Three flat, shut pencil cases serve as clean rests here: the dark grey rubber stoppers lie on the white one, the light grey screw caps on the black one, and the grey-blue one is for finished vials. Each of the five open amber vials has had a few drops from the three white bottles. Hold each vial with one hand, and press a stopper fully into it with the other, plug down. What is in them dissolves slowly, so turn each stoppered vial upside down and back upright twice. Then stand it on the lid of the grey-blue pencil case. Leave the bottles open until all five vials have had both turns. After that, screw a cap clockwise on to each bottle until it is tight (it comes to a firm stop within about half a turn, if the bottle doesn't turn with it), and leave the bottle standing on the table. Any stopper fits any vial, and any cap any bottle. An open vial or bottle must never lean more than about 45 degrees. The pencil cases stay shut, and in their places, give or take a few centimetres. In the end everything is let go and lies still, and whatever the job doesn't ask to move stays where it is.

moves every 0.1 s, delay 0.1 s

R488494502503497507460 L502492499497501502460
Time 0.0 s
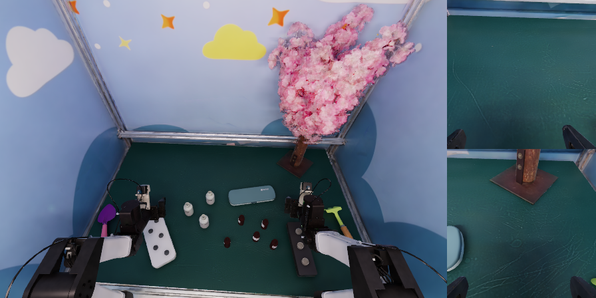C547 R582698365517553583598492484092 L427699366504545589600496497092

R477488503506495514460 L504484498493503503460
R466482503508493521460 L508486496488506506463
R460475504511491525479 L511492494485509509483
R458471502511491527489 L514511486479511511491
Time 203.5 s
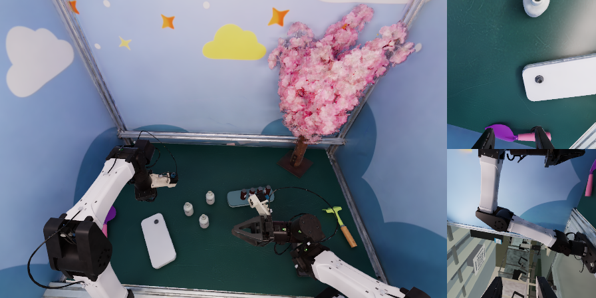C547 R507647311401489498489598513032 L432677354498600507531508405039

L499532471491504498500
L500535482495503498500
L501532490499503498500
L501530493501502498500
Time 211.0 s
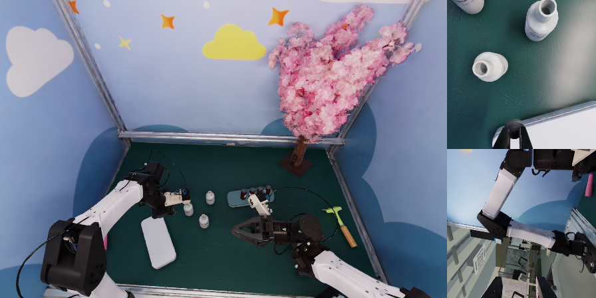C547 R507647311401489498489598513032 L453694347531595508522501402011

L545469502509503478490
L540471501508503480490
L544467499508504478490
L546462497508505475490
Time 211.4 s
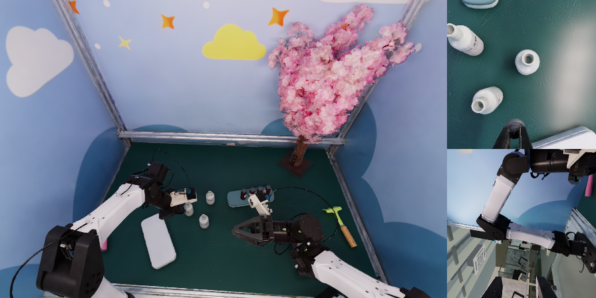C547 R507647311401489498489598513032 L463689346547588510519501402011

L551457492507508473490
L553453489507509471490
L551450486506511471490
L548449482506512471490
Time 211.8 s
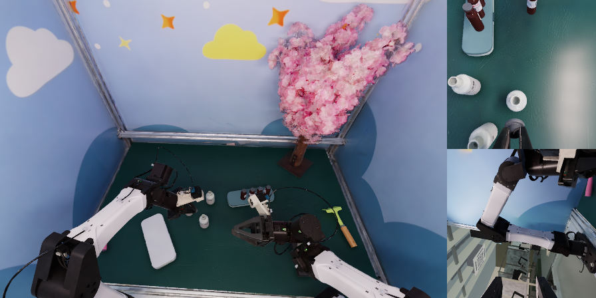C547 R507647311401489498489598513032 L478680342568573508511501401011

L545447478505513471490
L542447473504514471490
L538446470504515472490
L535445468503517472490
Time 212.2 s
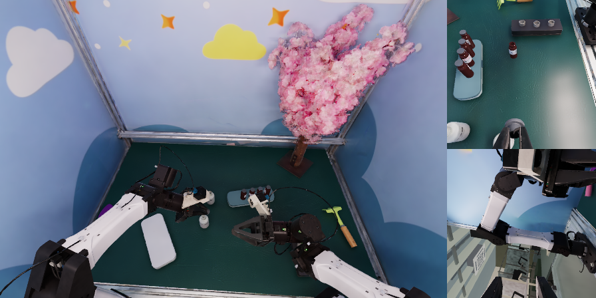C547 R507647311401489498489598513032 L488671336582557501500501400011

L531445465503518473490
L528445462502519474490
L523448458502520475490
L520449457502520476491
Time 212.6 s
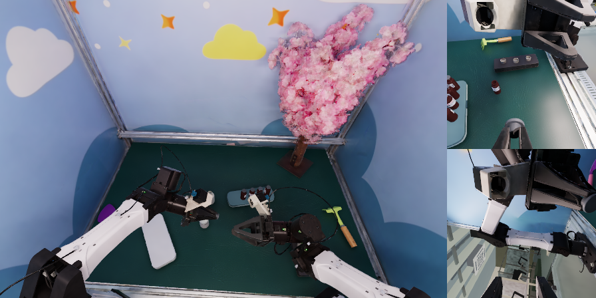C547 R507647311401489498489598513032 L496660326592537487485502401010

L517459466502516481491
L514468475502511486491
L512475484502507490491
L510480487502505493491
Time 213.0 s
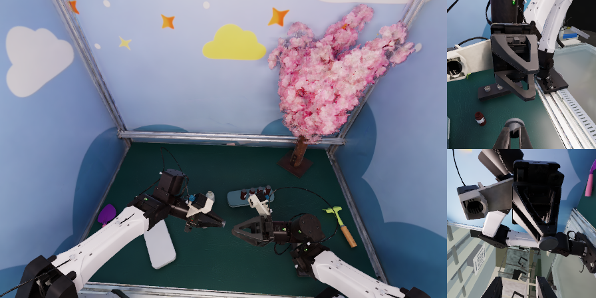C547 R507647311401489498489598513032 L501652318594523474473503404010

L509480489503505494491
L508481489503504494491
L508482488503504494491
L506484490503503495491
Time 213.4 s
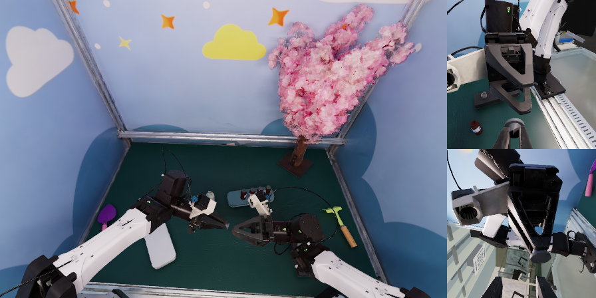C547 R507647311401489498489598513032 L504651316594520471470503405010

L504483492504503495491
L502484494504502495491
L501485494504502496491
L501485493503502496491
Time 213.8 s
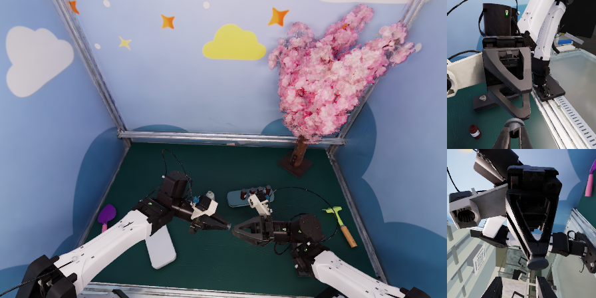C547 R507647311401489498489598513032 L505651315594519471469504405010

L501485493503502496491
L500487494503502497491
L500492496502502498491
L500497499
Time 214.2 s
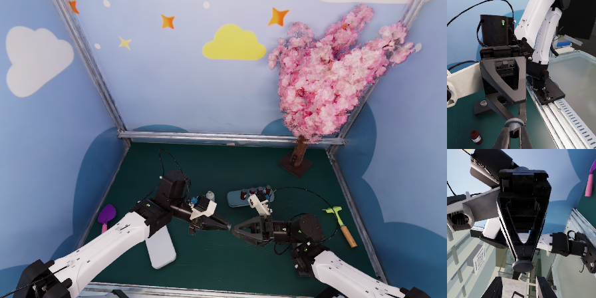C547 R507647311401489498489598513032 L505647313594517470468507406010

hold
hold
hold
hold
hold
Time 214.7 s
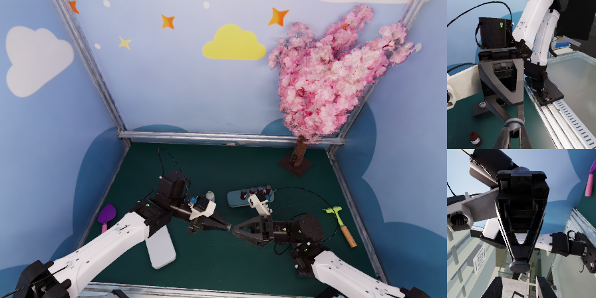C547 R507647311401489498489598513032 L505647313594517469468507406010

hold
L501502501
L501502501
L501502501
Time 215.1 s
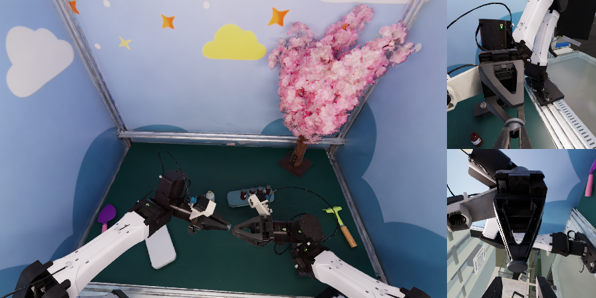C547 R507647311401489498489598513032 L505646313594517469467508406010

R497500500 L500502501
R494500501499498500500
R492499503
R490498503499497499500
R493493501
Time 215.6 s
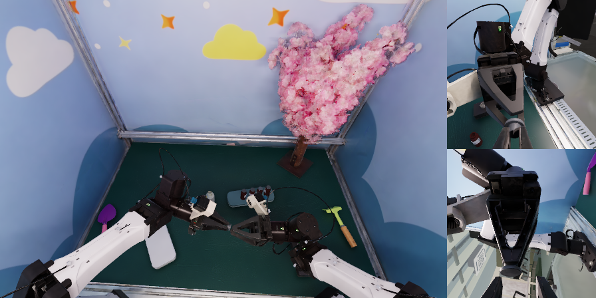C547 R506649312400490497490599511032 L505647313594517469467508406010

R496493500
R497494500
R497494500
R497494499
R497494500
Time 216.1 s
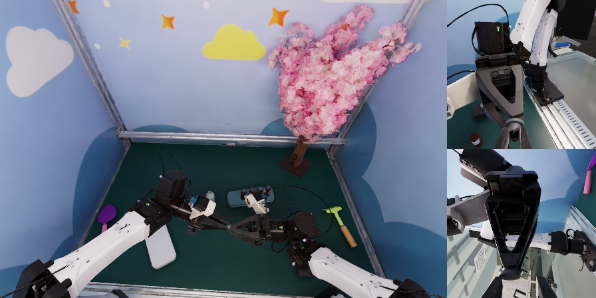C547 R506649312401491496490599511032 L505646313594516469467508406010

R497494500
R497494500 L501502500
R498495500 L501502500
R498495500 L502502500
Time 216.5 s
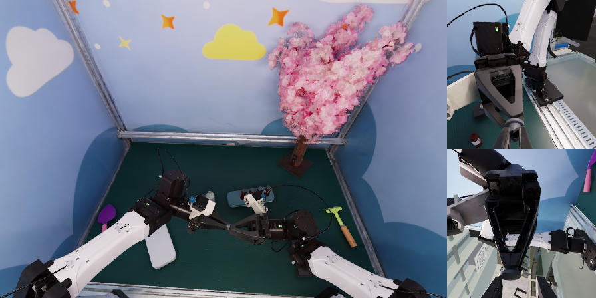C547 R505648312400491495491599510032 L504646313594516468467508406010

R499495500 L502502500
R499495500 L502502500
R499496500 L502503500
R498495500 L502503500
R499495500 L502503500
R499496500 L502503500
R499495500 L502503500
R499495500 L502503500
R502494500503502502500 L502503500
R505493500503503503500 L502503500
R506492500504504503500 L502503500
R506493500504503503500 L502503500
R506494501503503503500 L502503501
R502494501503502502500 L501504501
